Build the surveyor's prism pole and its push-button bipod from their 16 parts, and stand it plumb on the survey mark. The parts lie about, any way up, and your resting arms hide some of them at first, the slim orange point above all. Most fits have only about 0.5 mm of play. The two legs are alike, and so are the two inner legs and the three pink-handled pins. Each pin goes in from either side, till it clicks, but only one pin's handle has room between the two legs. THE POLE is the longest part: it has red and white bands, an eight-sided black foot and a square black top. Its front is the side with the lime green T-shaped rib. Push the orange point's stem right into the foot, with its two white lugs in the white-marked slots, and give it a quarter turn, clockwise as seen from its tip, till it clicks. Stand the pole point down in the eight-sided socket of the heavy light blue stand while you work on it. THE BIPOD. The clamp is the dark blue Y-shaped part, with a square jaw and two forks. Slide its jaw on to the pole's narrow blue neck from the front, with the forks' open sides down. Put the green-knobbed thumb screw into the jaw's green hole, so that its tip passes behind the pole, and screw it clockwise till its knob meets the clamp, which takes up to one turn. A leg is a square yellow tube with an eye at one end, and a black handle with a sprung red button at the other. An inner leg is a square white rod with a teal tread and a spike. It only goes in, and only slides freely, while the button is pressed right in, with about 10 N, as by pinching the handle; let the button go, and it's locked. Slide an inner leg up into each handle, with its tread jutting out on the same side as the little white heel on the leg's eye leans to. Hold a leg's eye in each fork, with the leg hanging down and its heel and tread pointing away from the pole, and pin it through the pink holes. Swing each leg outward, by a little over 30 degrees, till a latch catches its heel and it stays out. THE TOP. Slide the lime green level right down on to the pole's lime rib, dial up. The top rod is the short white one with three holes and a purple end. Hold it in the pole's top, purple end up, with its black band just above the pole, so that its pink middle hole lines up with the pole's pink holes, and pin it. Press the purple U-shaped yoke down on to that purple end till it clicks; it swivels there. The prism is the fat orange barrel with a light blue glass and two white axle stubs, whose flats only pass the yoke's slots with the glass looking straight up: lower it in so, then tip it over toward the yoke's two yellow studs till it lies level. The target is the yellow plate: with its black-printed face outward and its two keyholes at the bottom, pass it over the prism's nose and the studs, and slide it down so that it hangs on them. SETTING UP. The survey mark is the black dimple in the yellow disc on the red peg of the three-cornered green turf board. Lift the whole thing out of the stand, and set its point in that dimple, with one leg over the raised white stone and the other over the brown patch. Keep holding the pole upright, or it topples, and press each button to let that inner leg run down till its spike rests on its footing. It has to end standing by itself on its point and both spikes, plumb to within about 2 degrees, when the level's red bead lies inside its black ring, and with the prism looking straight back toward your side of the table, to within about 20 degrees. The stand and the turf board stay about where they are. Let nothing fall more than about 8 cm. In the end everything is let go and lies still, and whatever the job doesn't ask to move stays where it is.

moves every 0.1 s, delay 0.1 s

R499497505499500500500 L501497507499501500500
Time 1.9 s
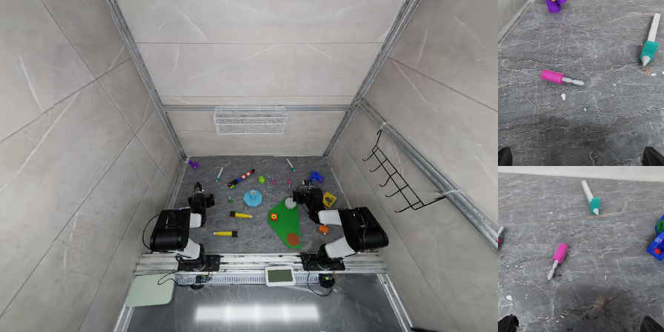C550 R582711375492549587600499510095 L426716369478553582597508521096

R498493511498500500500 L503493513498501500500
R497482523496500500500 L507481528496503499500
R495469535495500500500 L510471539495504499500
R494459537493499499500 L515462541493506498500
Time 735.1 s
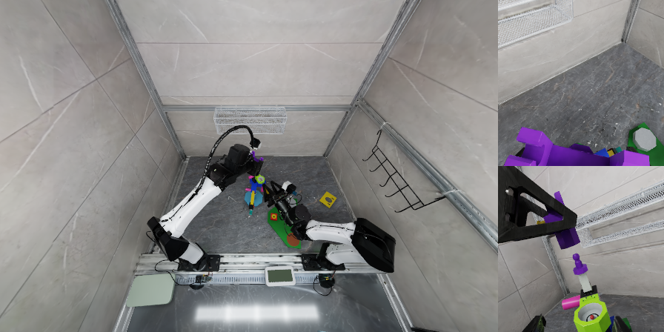C550 R522652350449473582575533557053 L509634370549548573582503443069

L501507501
L500503499
hold
hold
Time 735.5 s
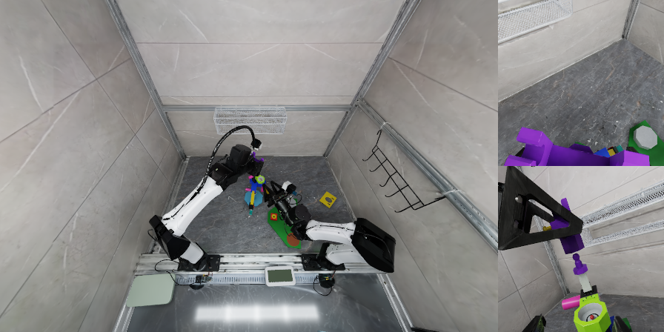C550 R522652350449473582575533557053 L510636371548549572582503443069

hold
L500501499
L500502499
L500503499
L500504499
L500504499
L499505499
L499504499
L499503499
L499500500
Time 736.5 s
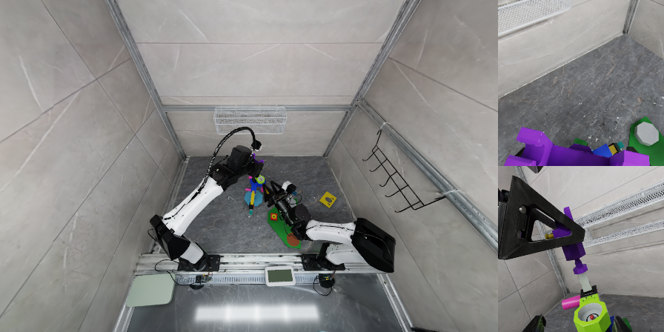C550 R522652350449473582575533557053 L510639371547552571582504443069

L500498500
L500497500
L500496500502500498490
L499496499502500498490
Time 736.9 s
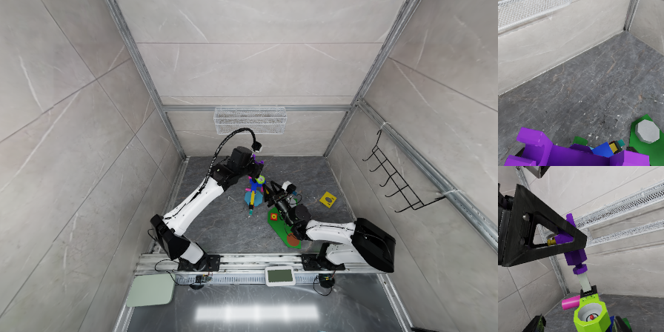C550 R522652350449473582575533557053 L510640371547552571582504443069

L499497499502500498490
L499497499502500498490
L499497499
L498497498
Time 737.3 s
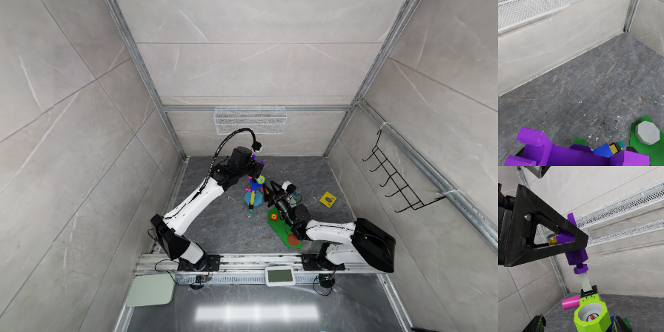C550 R522652350449473582575533557053 L510640371547552571582504443069

L498497498
L499497498
L499497499
L500497500
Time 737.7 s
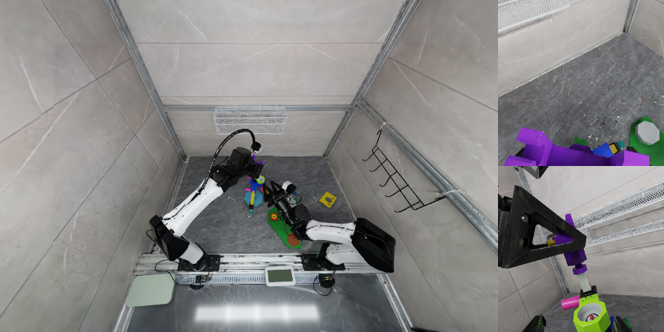C550 R522652350449473582575533557053 L510640370548551572582504443069

L500497500
L500497500
L500497500
L500498500
L500498500
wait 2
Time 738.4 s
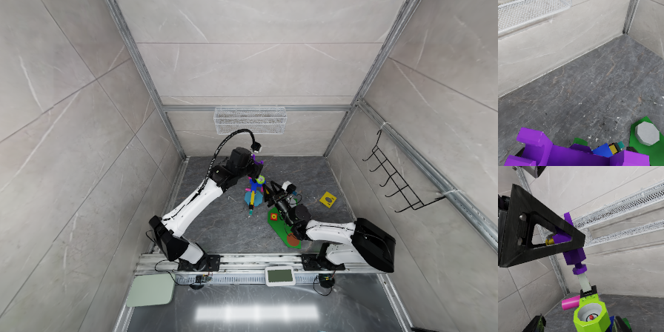C550 R522652350449473582575533557053 L509639370548550572582504443069

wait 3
L500502500
L499504499499500501490
L499506499
L499506499
L499508499
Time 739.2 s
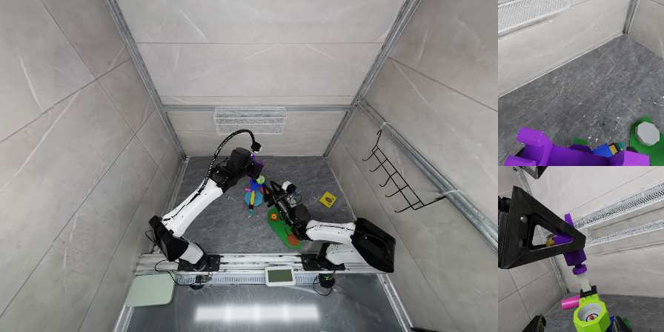C550 R522652350449473582575533557053 L509640370548550572582504443069

L499511499
L499513499
L499515499497500502490
L499518499495500503490
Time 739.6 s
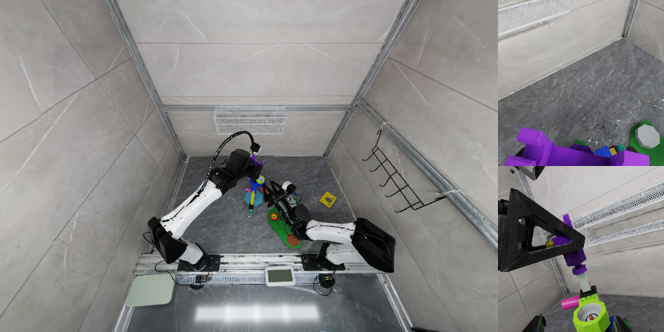C550 R522652350449473582575533557053 L509640370549547573582503443069

L499520499495500504490
L498521499494500505490
L498522499494499505490
L497521498494499505490
